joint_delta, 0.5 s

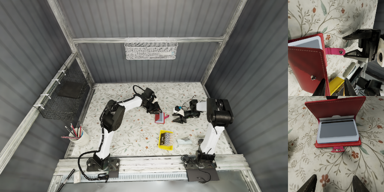R joints -7 113 55 -31 -55 -85, 320 -203 27, 9 81 -57, 98 -17 -8, 53. L joints -37 124 92 -31 39 -38, 337 -80 92, -10 -72 -69, -12 -68 73, 30. Camera -148 42 876, 64 -1 -77, -2 -100 -1

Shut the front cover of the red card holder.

R500479511485477477499 L456586578473430459501
